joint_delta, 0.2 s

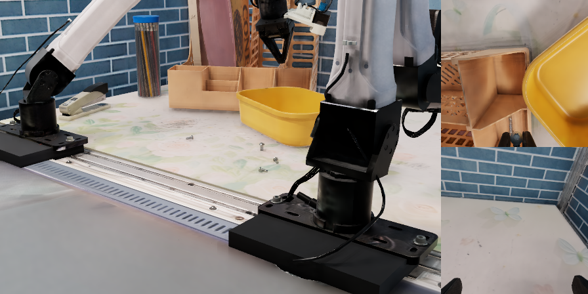R joints -2 88 13 65 4 -8, 367 -331 123, 98 -11 -19, -8 -99 15, 94. L joints -26 136 135 -75 -3 42, 468 87 133, 24 -6 -97, -90 -38 -20, 8. Camera -539 -562 296, 74 60 -30, 63 -78 0

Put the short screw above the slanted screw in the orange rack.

L509578555523489478492
